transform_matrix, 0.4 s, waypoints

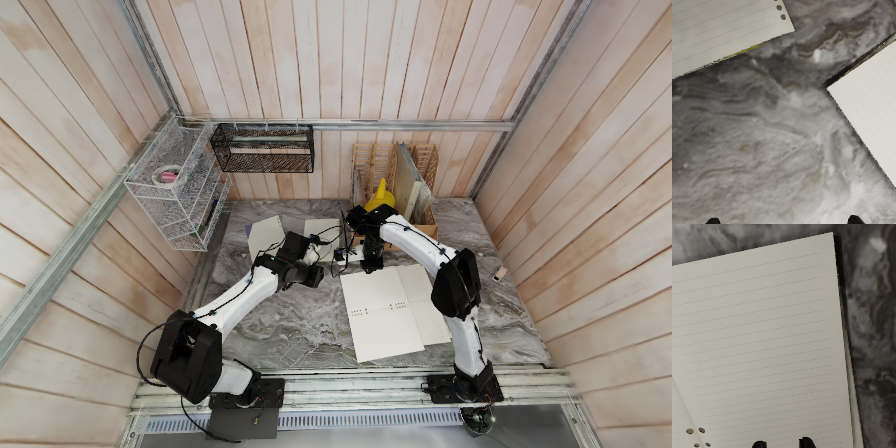R 328 -53 112, -6 3 -100, 100 -3 -6, 16. L 309 125 120, 40 -35 -85, -44 -89 16, 55. Camera -113 68 884, 63 -2 -77, -2 -100 1
right matrix: 0.032 0.998 -0.055 0.328 0.999 -0.030 0.027 -0.053 0.026 -0.056 -0.998 0.112; gripper: 0.016
left matrix: 0.806 -0.437 0.400 0.309 -0.309 -0.886 -0.346 0.125 0.506 0.155 -0.849 0.120; gripper: 0.055

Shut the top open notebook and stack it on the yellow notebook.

right matrix: -0.179 0.976 -0.126 0.371 0.984 0.176 -0.035 -0.032 -0.012 -0.130 -0.991 0.043
left matrix: 0.450 -0.698 0.557 0.246 -0.763 -0.625 -0.166 0.067 0.463 -0.350 -0.814 0.131
